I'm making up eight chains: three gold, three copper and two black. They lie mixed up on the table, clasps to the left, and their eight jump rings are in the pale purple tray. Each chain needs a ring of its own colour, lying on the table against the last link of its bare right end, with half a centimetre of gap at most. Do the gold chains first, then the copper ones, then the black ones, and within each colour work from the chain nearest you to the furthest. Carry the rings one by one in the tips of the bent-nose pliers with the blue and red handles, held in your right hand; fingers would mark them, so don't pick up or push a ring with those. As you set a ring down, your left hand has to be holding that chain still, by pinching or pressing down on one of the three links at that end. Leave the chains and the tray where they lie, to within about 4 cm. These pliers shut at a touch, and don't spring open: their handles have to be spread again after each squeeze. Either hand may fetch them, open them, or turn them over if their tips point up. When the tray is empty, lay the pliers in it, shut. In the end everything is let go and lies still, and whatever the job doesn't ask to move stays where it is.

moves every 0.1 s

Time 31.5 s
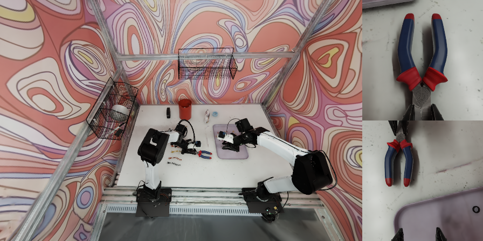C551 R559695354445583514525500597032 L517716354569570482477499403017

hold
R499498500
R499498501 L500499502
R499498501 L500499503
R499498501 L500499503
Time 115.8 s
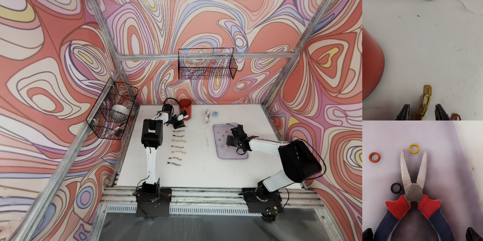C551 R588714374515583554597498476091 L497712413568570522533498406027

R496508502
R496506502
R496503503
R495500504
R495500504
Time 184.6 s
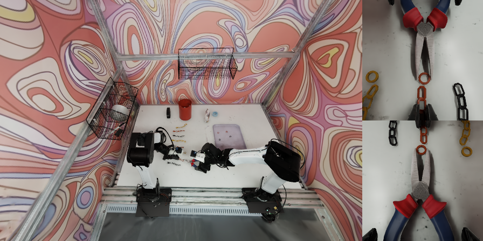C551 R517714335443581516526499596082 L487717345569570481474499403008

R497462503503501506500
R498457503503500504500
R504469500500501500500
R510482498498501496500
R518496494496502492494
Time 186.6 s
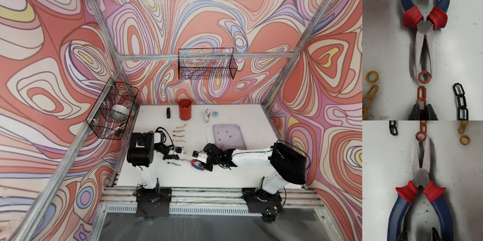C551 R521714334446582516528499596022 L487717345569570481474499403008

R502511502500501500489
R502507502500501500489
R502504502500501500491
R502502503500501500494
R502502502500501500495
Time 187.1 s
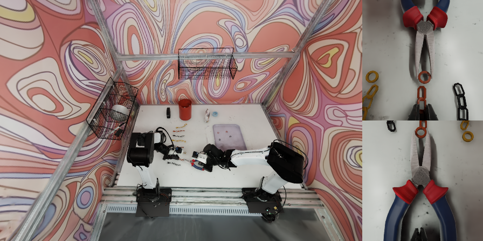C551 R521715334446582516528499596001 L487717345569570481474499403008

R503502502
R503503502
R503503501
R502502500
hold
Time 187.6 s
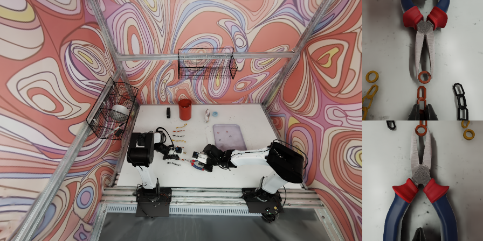C551 R521716334446582516528500596000 L487717345569570481474499403008

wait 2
R501500501500500500540
R501500501500500500540
R500500501500500500529
R500500500500500500507
hold
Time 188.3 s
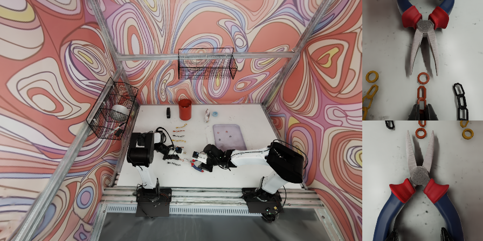C551 R521716334446582516528499596042 L487717345569570481474499403008

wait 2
R500500500500500500494
R500500500500500500494
R498486501502500503489
R495473503504500506491
R495462503504500506494
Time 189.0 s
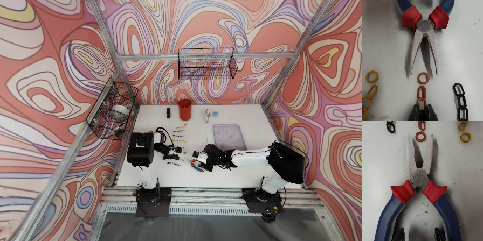C551 R521714334444581517528499596029 L487717345569570481474499403008

R496456502503500505500
R495465499501503502500
R494476496499507500500
R495488492498511498505
R494493488498513498505
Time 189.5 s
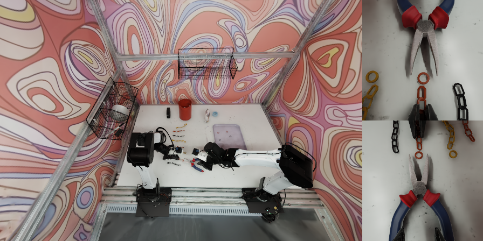C551 R519706333444580521534499594031 L487717345569570481474499403008

R491492489499514499507
R490491493499516499500
R488491493499519499506
R487494491499523498505
R492499494499518498500
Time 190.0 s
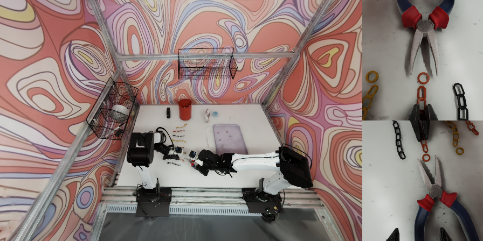C551 R515705327450582528550500587040 L487717345569570481474499403008

R498502499500513499500
R503506505501507499500
R504509506501502499500
R503515505
R502516503
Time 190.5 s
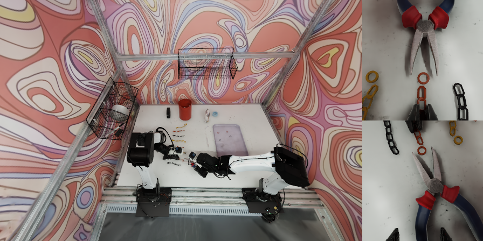C551 R516710327454583531556500583040 L487717345569570481474499403008

R498513502
R496509502502499502500
R495504502502498502500
R496503502502498502500
R496504502
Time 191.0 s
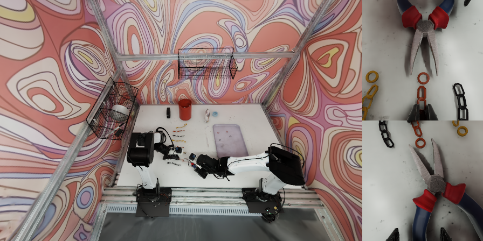C551 R516714328454583531556500583040 L487717345569570481474499403008

R497506501
R498508501
R498505501
R497501501
R497498501
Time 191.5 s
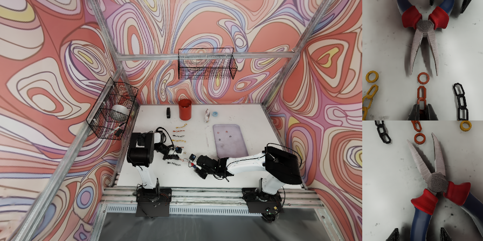C551 R516716328454583531556500583040 L487717345569570481474499403008

R497498500
R498499500
hold
hold
hold
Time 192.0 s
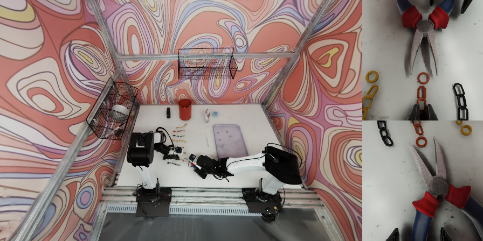C551 R515716328453582532555499583040 L487717345569570481474499403008

hold
hold
R500500500500500500492
R500500500500501500492
R500500500500501500484
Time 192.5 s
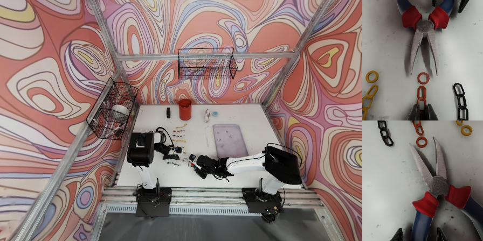C551 R515716328453582532555499584030 L487717345569570481474499403008

R500500500500501500484
R500500500500501500484
R500500500500500500487
R500500500500500500489
R500500500500500500493
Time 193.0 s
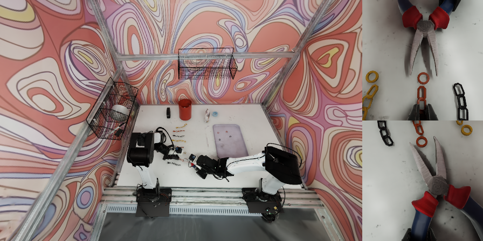C551 R515716328453582532555499584016 L487717345569570481474499403008

R500500500500500500493
R497487501502500504493
R494474502503500509490
R495463502503501509490
R494451503503501508490
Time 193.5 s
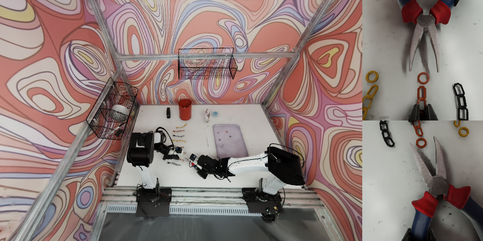C551 R516713328452581532555500584016 L487717345569570481474499403008

R498449508503502507490
R503452513502504505490
R516462519501508504490
R527471526500511502490
R524478523500510502490
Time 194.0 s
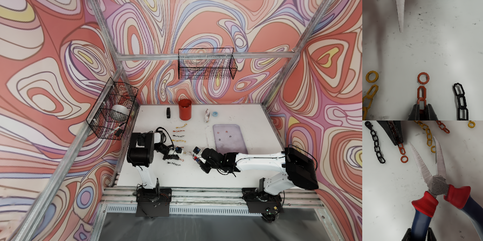C551 R521702334452580537561500579016 L487717345569570481474499403008

R526483522500510502490 L500500500500500500519
R529487522500510501490 L500500500500500500519
R531489523500510501490 L500500500500500500511
R533488525500511501490
R533489525500511502490
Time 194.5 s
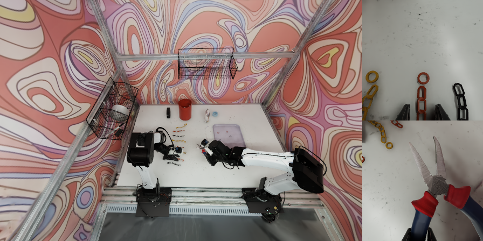C551 R534701344461582542573500568016 L487717345569570481474499403027

R531489523500510502490
R531489523500510501490 L500496502503500500500
R531489523500509501490 L500491504505500500500
R529489522501508501490 L500488506507500500500
R530490524501508501490 L500483506507500500500
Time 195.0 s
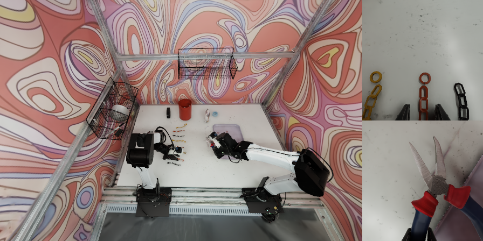C551 R548702354470584546584501554016 L487716346569570483474502403027

R530491524501508501490 L500481505506500500500
R529492524501508501490 L500482503504500500500
R529495524502508500490 L500483503503500500500
R528499525502507500490 L500484505503500500500
R526502524501507500490 L500485506503500500500
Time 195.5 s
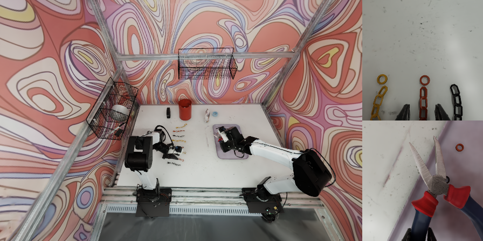C551 R560702362478585548591500542016 L487712345569570484474503403027

R522507522501506500490 L500487506503500500500
R516507520502504501490 L500490505503500500500
R511505519504503501490 L500491505504500500500
R507502515504501502490 L500492506504500500500
R503501513505500502490 L500492506504500500500
